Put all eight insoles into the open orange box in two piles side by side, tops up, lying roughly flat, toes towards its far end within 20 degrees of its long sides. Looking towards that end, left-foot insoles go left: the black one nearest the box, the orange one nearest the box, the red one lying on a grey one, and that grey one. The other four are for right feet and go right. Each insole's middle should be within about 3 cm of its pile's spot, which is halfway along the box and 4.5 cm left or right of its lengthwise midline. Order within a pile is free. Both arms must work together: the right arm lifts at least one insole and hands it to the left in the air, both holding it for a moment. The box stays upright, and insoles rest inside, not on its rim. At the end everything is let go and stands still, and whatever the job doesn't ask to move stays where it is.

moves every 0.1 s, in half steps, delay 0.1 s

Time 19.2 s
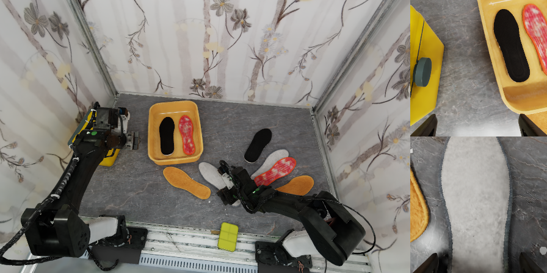C555 R526721335462581545577501563081 L428676366504583556600500493083

R515540485491504493460
R516540480489504491460
R518538476487504489474
R518536476485504489477
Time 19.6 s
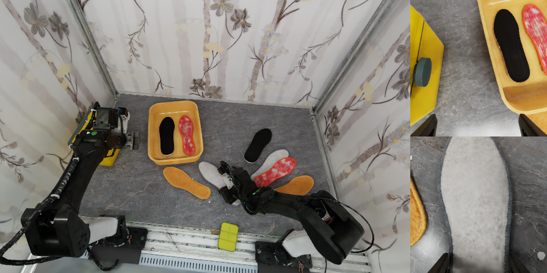C555 R525721336462579548578500563059 L428676366504583556600500493083

R518538476485504489477
R520540474485504487478
R538528450474504478490
R556516427463504469490
R554462427465504473490
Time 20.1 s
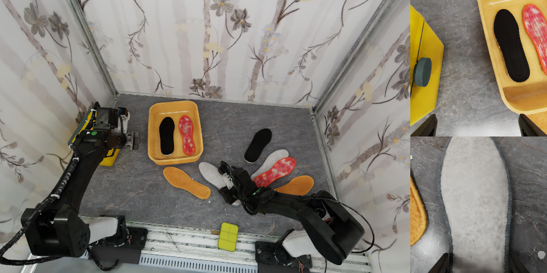C555 R527720334464582545578500563059 L428676366504583556600500493083

R547416438472504478490
R532374459483504486490
R520352474491504491490
R506340499500510496490
